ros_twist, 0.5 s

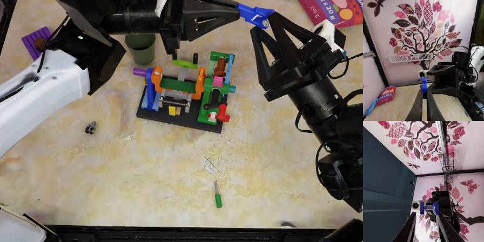R 284 -104 383, 71 59 39, 16 41 -90, 35. L 306 -48 395, -8 -99 12, -99 6 -12, 7. Camera -2 12 712, 41 1 -91, 1 -100 -1

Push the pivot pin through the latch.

right_twist: {linear: {x: -0.013, y: -0.012, z: -0.005}, angular: {x: 0.01, y: -0.01, z: 0.00}}
right_gripper: {position: 0.035}
left_twist: {linear: {x: 0.000, y: 0.000, z: 0.000}, angular: {x: 0.00, y: 0.00, z: 0.00}}
left_gripper: {position: 0.000}
